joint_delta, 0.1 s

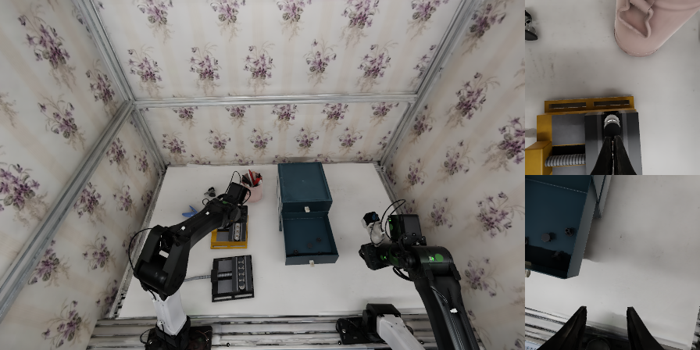R joints -4 47 57 -73 -6 -14, 177 -295 200, 47 9 -88, 21 -98 1, 39. L joints -27 106 73 -29 -9 -20, 406 125 82, 49 -6 -87, -9 -100 2, 0. Camera -114 34 904, 66 -2 -75, -5 -100 -2

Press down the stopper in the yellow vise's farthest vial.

R500500500500500500501 L502513504511501497500
